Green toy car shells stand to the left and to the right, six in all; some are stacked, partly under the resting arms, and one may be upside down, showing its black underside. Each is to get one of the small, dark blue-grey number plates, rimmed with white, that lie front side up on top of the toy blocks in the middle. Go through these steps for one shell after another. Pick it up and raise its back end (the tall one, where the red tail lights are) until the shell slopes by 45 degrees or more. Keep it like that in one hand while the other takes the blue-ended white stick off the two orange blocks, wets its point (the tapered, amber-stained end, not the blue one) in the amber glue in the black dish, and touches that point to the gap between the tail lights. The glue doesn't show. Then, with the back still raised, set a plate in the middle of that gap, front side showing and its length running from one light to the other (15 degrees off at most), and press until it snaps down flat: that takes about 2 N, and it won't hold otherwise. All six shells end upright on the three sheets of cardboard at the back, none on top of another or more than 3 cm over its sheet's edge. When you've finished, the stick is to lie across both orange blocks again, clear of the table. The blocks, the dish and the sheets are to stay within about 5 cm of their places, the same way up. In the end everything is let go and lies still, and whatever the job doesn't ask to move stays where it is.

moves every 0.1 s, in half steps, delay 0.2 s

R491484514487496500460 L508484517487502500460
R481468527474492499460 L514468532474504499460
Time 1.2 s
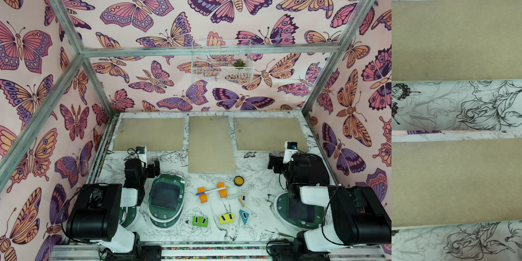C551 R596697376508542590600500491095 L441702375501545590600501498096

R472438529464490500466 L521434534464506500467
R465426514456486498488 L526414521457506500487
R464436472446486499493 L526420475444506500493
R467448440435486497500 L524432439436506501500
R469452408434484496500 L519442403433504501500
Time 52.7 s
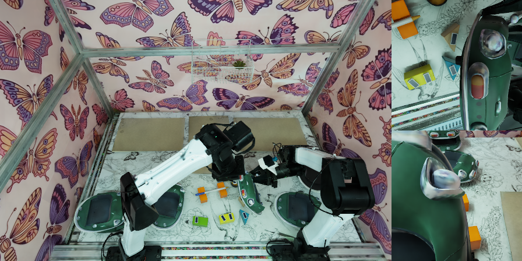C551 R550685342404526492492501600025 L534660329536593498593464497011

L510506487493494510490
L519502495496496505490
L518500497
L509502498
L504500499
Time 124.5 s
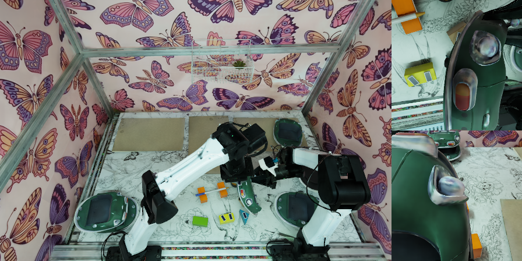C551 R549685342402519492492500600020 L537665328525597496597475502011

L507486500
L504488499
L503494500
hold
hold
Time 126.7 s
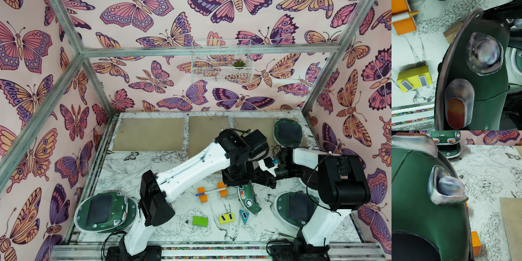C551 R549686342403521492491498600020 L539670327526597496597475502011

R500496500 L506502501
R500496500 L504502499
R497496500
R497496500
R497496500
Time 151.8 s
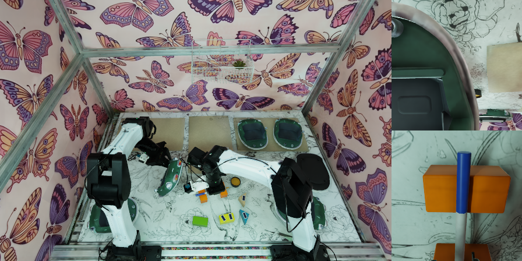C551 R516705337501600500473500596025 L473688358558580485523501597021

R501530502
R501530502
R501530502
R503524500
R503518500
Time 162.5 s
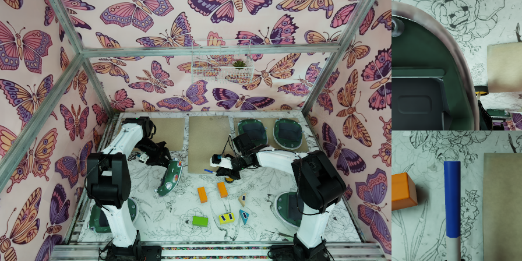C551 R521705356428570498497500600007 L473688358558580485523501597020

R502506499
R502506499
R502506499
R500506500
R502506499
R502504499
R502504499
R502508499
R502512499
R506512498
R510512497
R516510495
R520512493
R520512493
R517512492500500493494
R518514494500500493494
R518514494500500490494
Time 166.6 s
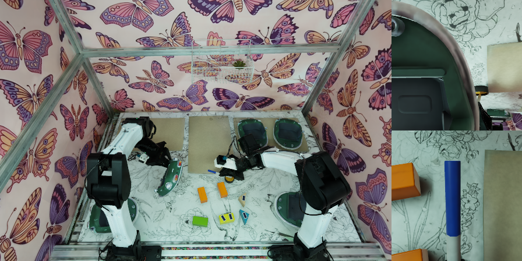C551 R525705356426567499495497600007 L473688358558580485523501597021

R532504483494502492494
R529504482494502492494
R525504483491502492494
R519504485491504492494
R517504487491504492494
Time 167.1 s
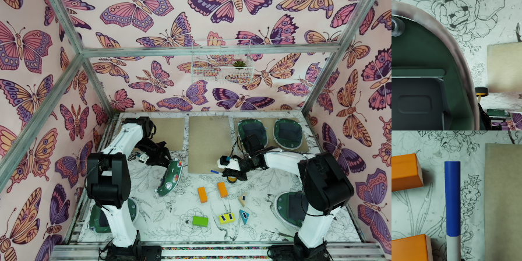C551 R528705355426567499495496600007 L473688358558580485523501597021

R517504487491504492494
R517504487491504492494
R515504486492504493494
R509502488494502495494
R504500492
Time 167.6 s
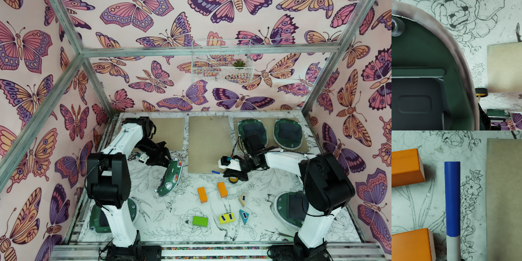C551 R530706355427569499496498600007 L473688358558580485523501597021

R501500494
R498498497
R498498497
hold
hold
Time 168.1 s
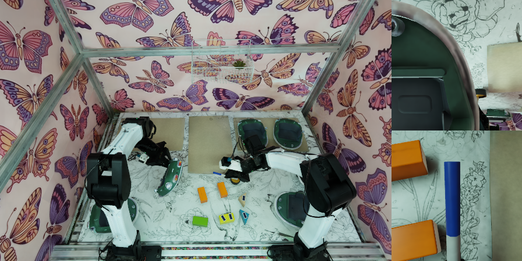C551 R531706354429570498497499600007 L473688358558580485523501597021

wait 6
R497486500
R497474500
R496454501
R490434507505500504494
R466414511514506502494
R441394518524510502494
R439404522528508504494
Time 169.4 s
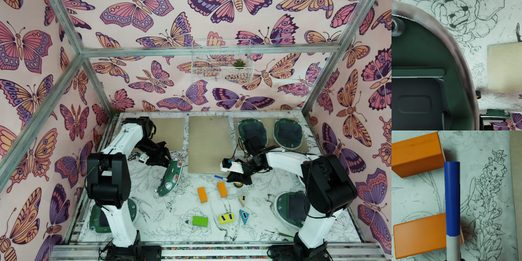C551 R533706349432573492498510600007 L473688358558580485523501597021

R431410518528514507494
R428416518528520507494
R421412512528524507494
R414402506530526512494
R416398509529530518494
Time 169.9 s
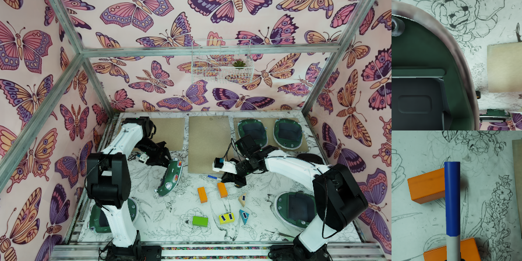C551 R524696343437578497504507600007 L473688358558580485523501597021

R417394510528532524494
R421390505528532529494 L515502493500506500490
R423386501526532533494 L529504488500510500490
R423380498524532537494 L539506482500514500490
R425374497523532543494 L544508479500516500490
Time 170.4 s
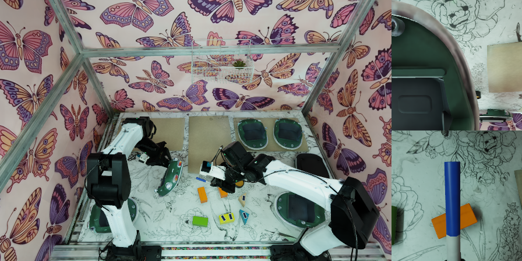C551 R513687336438578509517502599007 L473688358558580485524501597021

R429374496521530544494 L541508481500514500490
R437378500520526545494 L533508484502512499490
R444384505518524544494 L527508489502510499490
R451396512518518539494 L521508494502508499490
R458408517518514537494 L521506494502508499490
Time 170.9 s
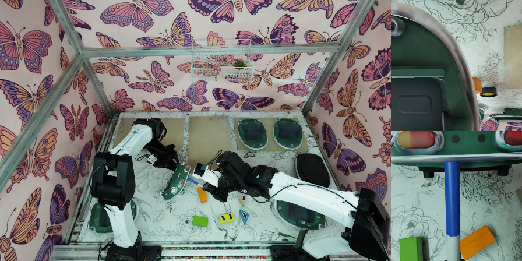C551 R505677328434573521531501595007 L481689354556580478534502594021

R463416521518508534494 L522506493502508499490
R464418522520504533494 L524508492502510499490
R466418521522502531494 L524508492502508499490
R465416520522500531494 L522510493502508499490
R465416520522500531494 L518510494502508499490
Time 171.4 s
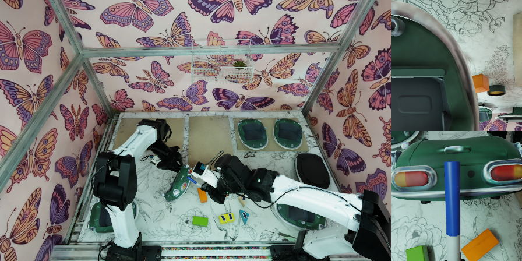C551 R504675328434571525538503593007 L485689352555580475539502592021

R466422518520500530494 L518510494502506499490
R468436517517500525494 L515508496
R472452516512500519494 L512508499
R478464514508500514494 L508506501
R483472511507500510494 L504506502
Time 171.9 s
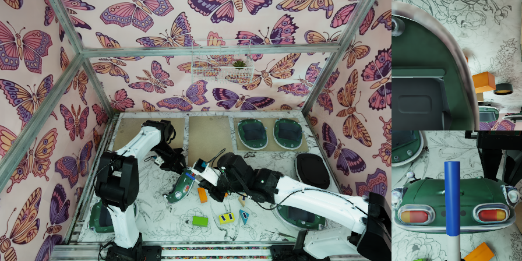C551 R502668329428563529538500593007 L488690350554580473542502591021

R488482507505500506494 L504506502
R495496504 L506506501
L504504502
R500506500 L504502502
R502508499
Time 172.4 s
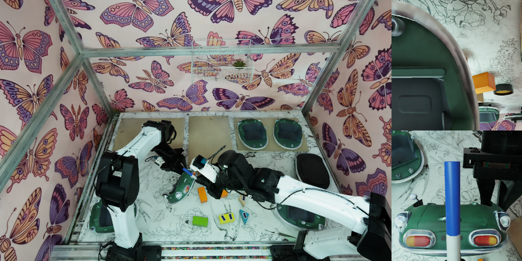C551 R499664330425558531538499593007 L488691350554580473543501590021

R502506499
R502506499
R502506499
R502506499
R502506499
R502506499
R502504499
R502504499
R485480504503500510494
R469456509509500521494
R451430515514500535494
R437408520518500547494
R443418521517500545494
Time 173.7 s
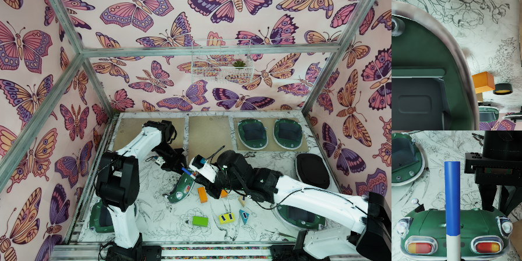C551 R498663330423556532538499593007 L489691350554580474542501591020

R453434518515500539494
R465450514512500531494
R473464511508500527494
R478476507507500522494
R479486506505498519494
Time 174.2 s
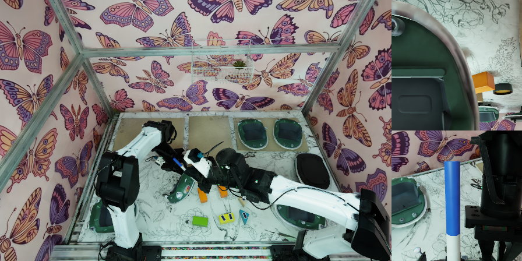C551 R489652334414535536538499592007 L489691350554580474542501591020

R482494503504498515494
R488498501501498512494
R493498498502498509494
R496500495499498506494
R499504496
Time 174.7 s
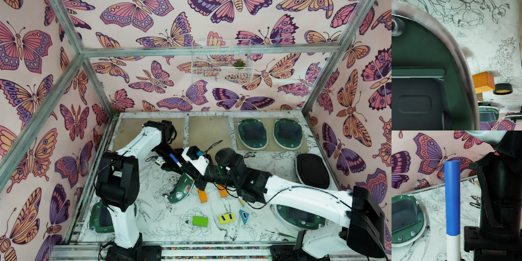C551 R486650335412528537538499592007 L489691350554580474542501591020

R499506496
R499506496
R499506496
R500504497
hold
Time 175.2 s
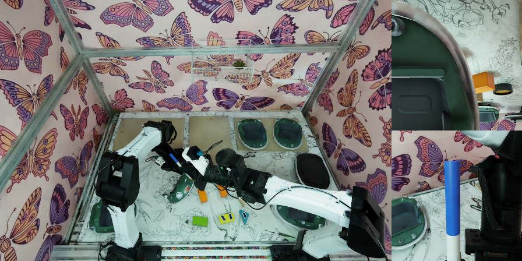C551 R486650335411527537538499592007 L489691350554580474542501591020

hold
hold
hold
hold
R497504502
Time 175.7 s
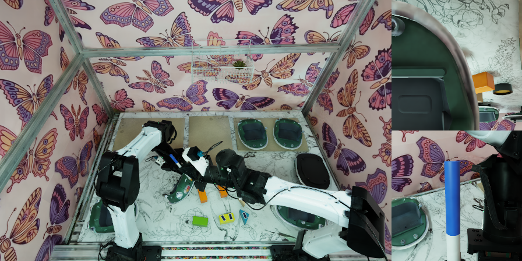C551 R486650335411526536538500593007 L489691350554580474542501591020

R492508506
R490512507
R489516509
R490514507
R491512504
R492514503
R492516503
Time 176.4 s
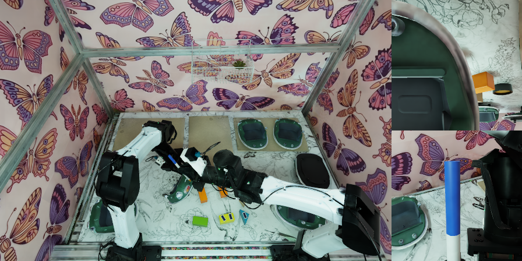C551 R484653336411527536538500593007 L489691350554580474542501591020

R495510504
R495508504
R497508502
R498510501
R498510501
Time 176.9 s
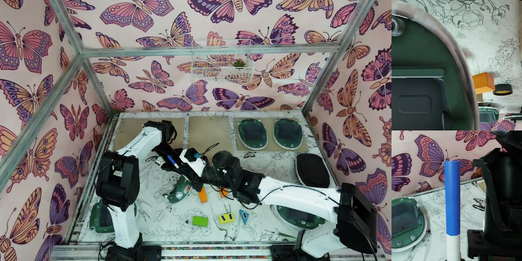C551 R483654336410525536538500593007 L489691350554580474542501591020

R498510501
R498510501
R498510501
R500510500
R500508500
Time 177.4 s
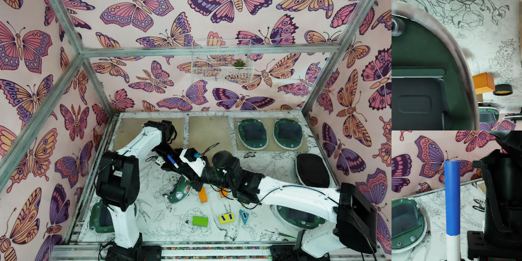C551 R483654336410525536537500593007 L488691350554580474543501590020

R500508500
R500508500
R500508500
R500508500
R500508500
R500508500
R500506500
R502506499
R502506499
R502506499
R502506499
R502506499
R514490495493500485494
R524476489488500471494
R547478486486498458494
R567476482489496456494
R584492488494490459494 L481502512504496505490
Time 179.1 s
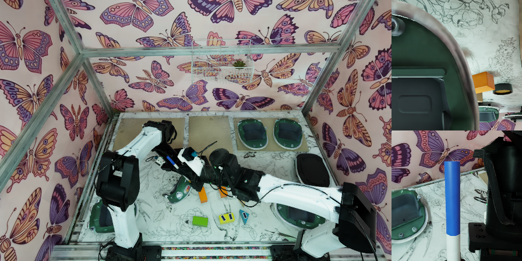C551 R484655336413536534537501593007 L489690350555579473542501591020

R595516493496484462494 L463502524505492506490
R586518500501482472494 L457502526505490506490
R574514498504478479494 L446500531505486506490
R568510493507474482494 L443502528505486506490
R566506494508472484494 L445500527505486506490
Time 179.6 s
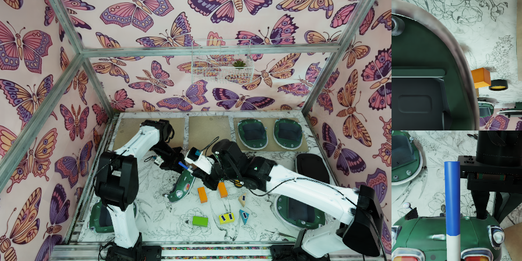C551 R498663335427563526533499594007 L487689351557578475538502592021

R569512498508472484494 L441500528505484506490
R569516498508470484494 L438498527505484506490
R563516497508472484494 L439496526505484506490
R559526498507468480494 L456498518505490506490
R552536498506466478494 L473500511505496506490
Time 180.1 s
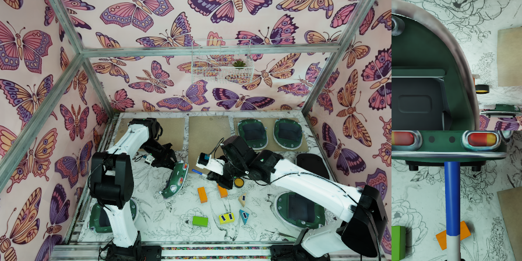C551 R511672336437576516521497598007 L478688356560578481527502596021

R536528500505472484494 L485504504503500508490
R514534505504470479494 L485504504503502508490
R493538508506468478494 L485504504505502506490
R481546517507466472494 L485504504505502506490
R477552520508466468494 L487506503505502506490
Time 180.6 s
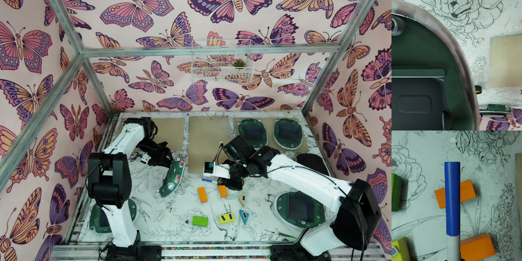C551 R520684335451587504505498600007 L475688358560578483523502597021

R476550521510466467494 L488506504504502505490
R480546523510468467494 L492504503
R487524520510476480494 L494502502
R492518519509482486494
R493514518509484488494
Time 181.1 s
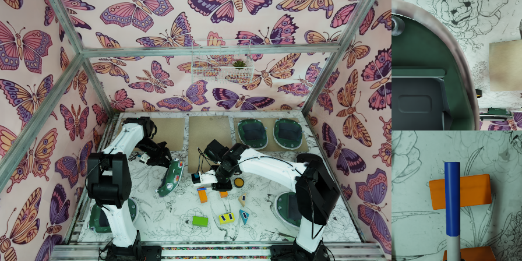C551 R516700337474596495485501599007 L474688358558580484524502597021

R487510520508486491494
R487512515508490497494
R493508513507494502494
R491502514506496505494
R490500513505496506494
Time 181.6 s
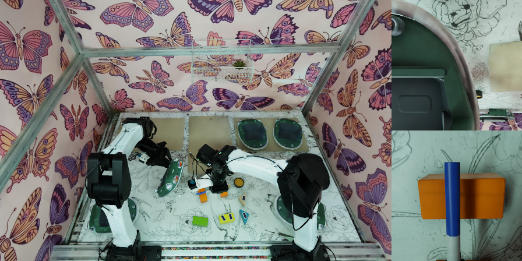C551 R516707338485599494477503597007 L473688358558580484524502597021

R491504512505496506494
R493506510505496506494
R493508510505498506494
R491508512505498506494
R491508512506498508494
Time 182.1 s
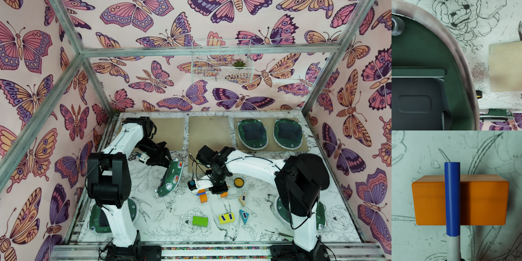C551 R516710338486599494477503597007 L473688358558580484524502597020

R491502512505498506494
R494502509505498504494
R497500510
R497500510
R497500510
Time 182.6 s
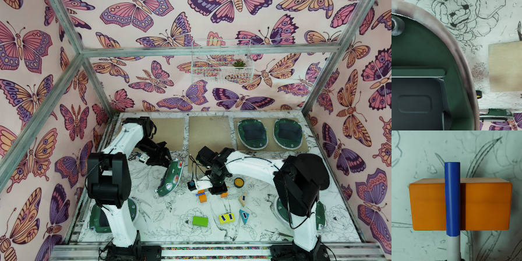C551 R515711338484599495476502597007 L473688358558580484524501597020

R497500510
R499500508
R499500506
R501500504
hold
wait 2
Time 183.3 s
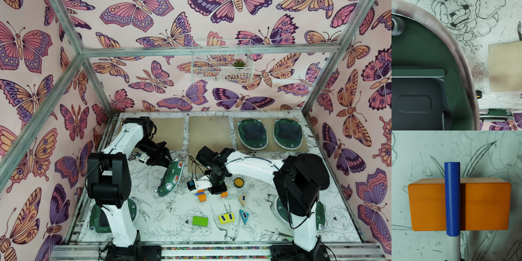C551 R514711339483598496475500597007 L473688358558580484524501597020

R503500500500500500518
R502500499500500500518
R502498499498500501515
R494494499
R493492500
R492492499
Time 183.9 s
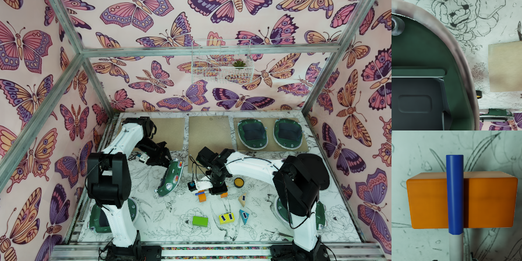C551 R515712339484599497475500597024 L473688358558580484524501597020

R492468499
R492444499
R496430498500504503500
R502424493498508501500
R517436479496522498500
R525446473495536496500
R531456468495548494500
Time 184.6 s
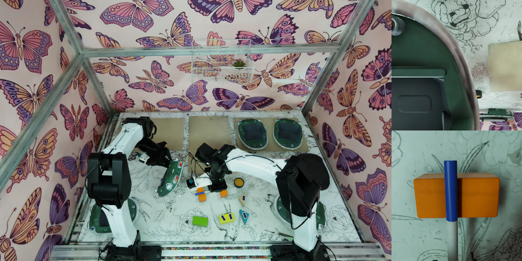C551 R515706340484599496476500597024 L473688358558580484524501597020

R538470464496554491500
R541480458494558489500
R541484461496558488500
R540482467497560490500
R540482470500560490500
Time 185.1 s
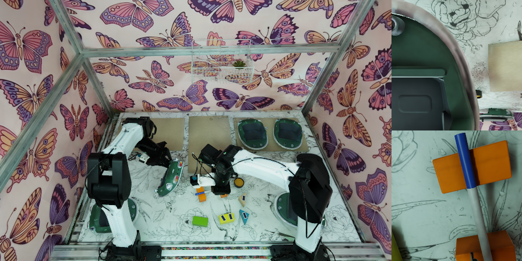C551 R520701334487599495502505600024 L473688358558580484524501597020

R540484470500562490500
R540484470501562489500
R541486471501562489500
R542486470503562490500
R544488472503562490500
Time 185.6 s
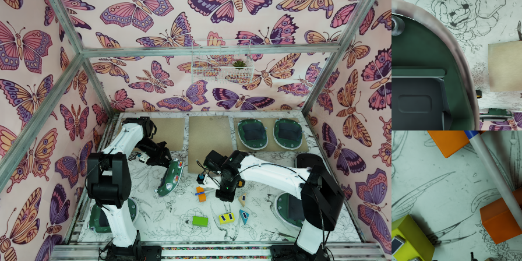C551 R526701328493600496535506594024 L473688358558580484524501597020

R544488472504562489500
R542490473504560489500
R545492473506560491500
R547492472507560490500
R546492475507562490500
